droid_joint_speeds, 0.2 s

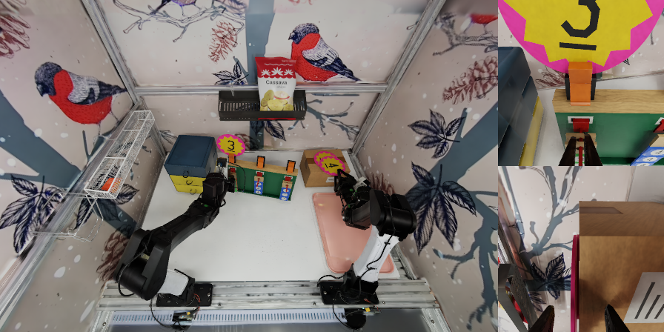R joints -15 115 37 78 -23 90, 470 -367 131, 99 13 -2, -2 0 -100, 46. L joints -24 82 45 23 -11 -3, 420 150 223, 94 -21 -27, -21 -98 0, 6. Camera -116 61 899, 64 0 -77, -1 -100 -1

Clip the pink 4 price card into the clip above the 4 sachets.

[0.00, 0.00, -0.01, 0.01, 0.01, 0.00, 0.52, 0.00, 0.00, 0.00, 0.00, 0.00, 0.00, 0.95]
